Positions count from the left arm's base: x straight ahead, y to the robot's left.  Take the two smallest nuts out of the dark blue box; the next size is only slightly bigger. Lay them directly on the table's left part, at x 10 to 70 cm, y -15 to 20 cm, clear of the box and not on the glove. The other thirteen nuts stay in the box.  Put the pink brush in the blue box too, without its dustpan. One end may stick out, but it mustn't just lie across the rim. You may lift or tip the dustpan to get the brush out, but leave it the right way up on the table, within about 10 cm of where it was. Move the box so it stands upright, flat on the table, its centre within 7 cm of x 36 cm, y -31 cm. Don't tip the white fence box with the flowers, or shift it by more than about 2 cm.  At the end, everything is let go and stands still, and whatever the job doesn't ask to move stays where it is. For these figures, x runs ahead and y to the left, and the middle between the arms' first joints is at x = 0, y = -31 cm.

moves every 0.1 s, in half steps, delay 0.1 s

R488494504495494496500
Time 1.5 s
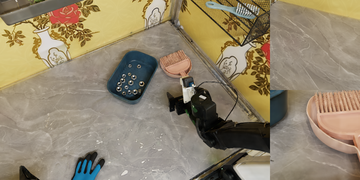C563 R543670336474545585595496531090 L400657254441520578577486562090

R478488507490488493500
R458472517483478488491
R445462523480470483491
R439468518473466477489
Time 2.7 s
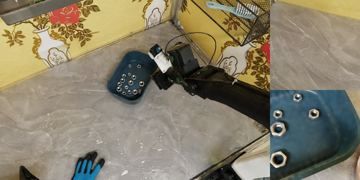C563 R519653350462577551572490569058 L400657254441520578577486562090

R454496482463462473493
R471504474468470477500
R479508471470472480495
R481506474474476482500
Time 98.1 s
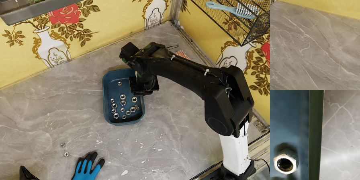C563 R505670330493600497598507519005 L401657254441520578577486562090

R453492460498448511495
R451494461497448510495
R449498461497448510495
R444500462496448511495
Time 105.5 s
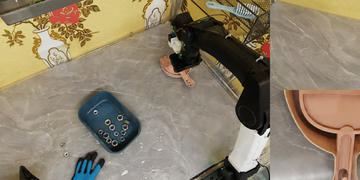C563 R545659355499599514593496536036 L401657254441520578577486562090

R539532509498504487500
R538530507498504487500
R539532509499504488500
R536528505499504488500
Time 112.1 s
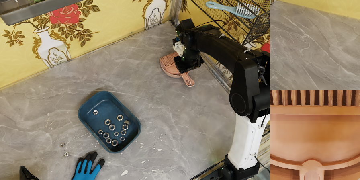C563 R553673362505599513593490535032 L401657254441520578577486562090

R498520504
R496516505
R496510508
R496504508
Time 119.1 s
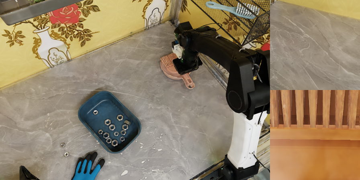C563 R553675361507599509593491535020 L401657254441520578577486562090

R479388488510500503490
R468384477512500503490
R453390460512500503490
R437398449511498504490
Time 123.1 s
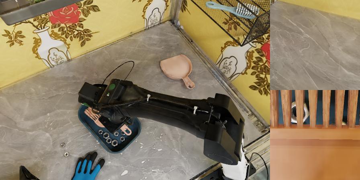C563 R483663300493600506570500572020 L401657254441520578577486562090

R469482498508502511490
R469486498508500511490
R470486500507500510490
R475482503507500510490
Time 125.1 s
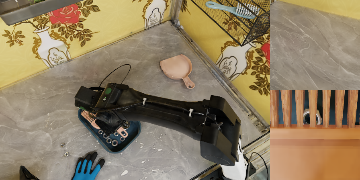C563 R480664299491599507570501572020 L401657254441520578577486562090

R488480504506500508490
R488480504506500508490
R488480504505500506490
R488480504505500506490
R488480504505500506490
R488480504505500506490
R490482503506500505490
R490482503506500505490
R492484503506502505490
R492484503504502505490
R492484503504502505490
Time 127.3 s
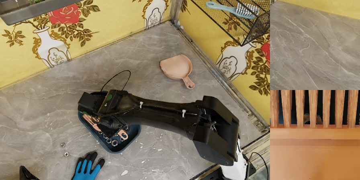C563 R479673299490599508570501572020 L401657254441520578577486562090

R492534503
R497534502
R497530502
R497526502
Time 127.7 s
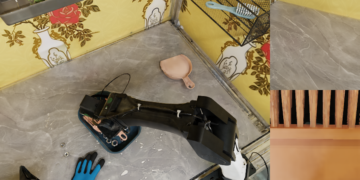C563 R479677299489599508570501572020 L401657254441520578577486562090

R497518502
R498518501
R500520500
R501522502
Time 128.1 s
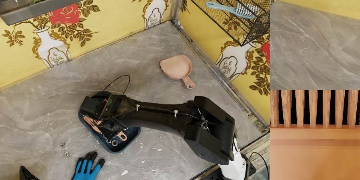C563 R478679299488599509570502572020 L401657254441520578577486562090

R503518500
R501512502
R500508500
R500506500
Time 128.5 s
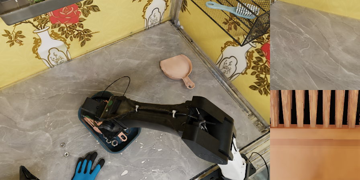C563 R478681299489599509570502572020 L401657254441520578577486562090

R501508502
R500506500
R500506500
R500506500
R500508500
R501506502
R500506500
R500504500
R500504500
R500504500
R500506500
R500506500
R500504500
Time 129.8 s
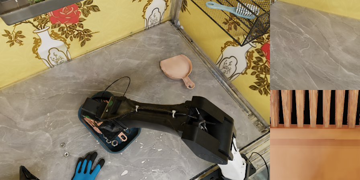C563 R478681299489599509570502572020 L401657254441520578577486562090

hold
hold
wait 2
R500502500501500502516
R500502500501500502516
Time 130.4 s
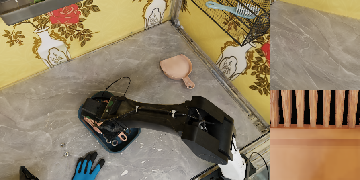C563 R478682299488599509570501572021 L401657254441520578577486562090

R502502499500500500514
hold
hold
hold
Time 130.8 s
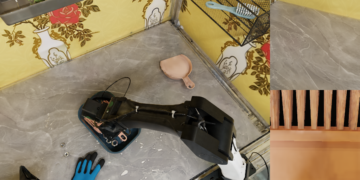C563 R478682300488599510570502572035 L401657254441520578577486562090

R503470498
R506442498
R508398497501498502500
R508356497504496505500
R520348493508484514512
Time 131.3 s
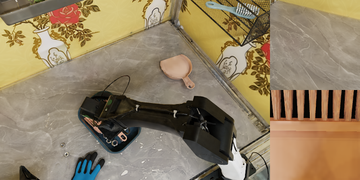C563 R479675299490599509570501572035 L401657254441520578577486562090

R532358486513474520512
R544396482516464521516
R546430481517458520510
R532452486518458521512
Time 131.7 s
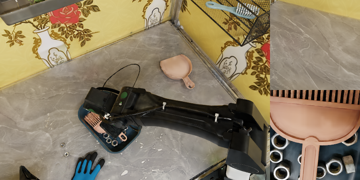C563 R485658297479597513560502580056 L401657254441520578577486562090

R518456491518460524507
R506454495515464526509
R499452498512468526506
R496458498509476523505
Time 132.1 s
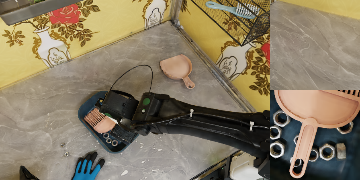C563 R490655294470594516545500589067 L401657254441520578577486562090

R496464498507480520500
R496472501506486515500
R494474502504492512500
R492476503503494510500
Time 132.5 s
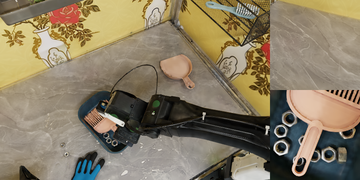C563 R490653294465592516539499592069 L401657254441520578577486562090

R492476503500496510500
R495476504500496510500
R495476504500498510500
R495476504500498510500
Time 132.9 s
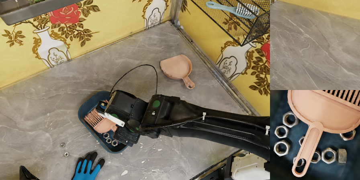C563 R490653294465592516539499592069 L401657254441520578577486562090

R494476502500498510500
R495476504500498510500
R494476502500498510500
R494476502500498510500
R495476504500498510500
R495476504500498510500
R495476504500498510500
R494476502502498509500
R494476502502498509500
R494478502502498509500
R494480502502498509500
R494480502502498509500
R497480502502498509500
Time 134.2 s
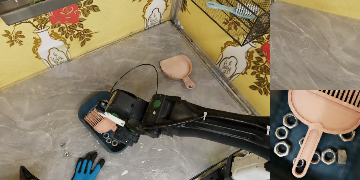C563 R489653294464592516538499592069 L401657254441520578577486562090

R497482502500498507500
R498482501500498507500
R498484501499498506500
R498484501499498506500
R498484501500498507500
R498484501502498506500
R498484501502498506500
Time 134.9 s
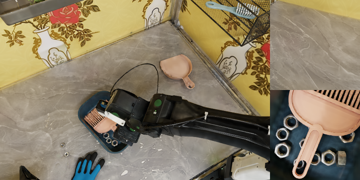C563 R489652294463591516538500592069 L401657254441520578577486562090

R498484501
R498486501
R498486501
R498488501
R498490501
R498492501
R498492501
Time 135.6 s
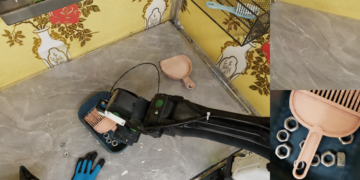C563 R489651294462591516538499593069 L401657254441520578577486562090

R498494501
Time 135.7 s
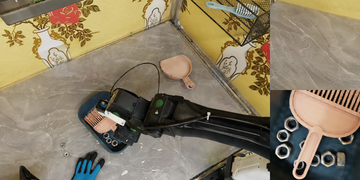C563 R489651294462591516538499593069 L401657254441520578577486562090

done
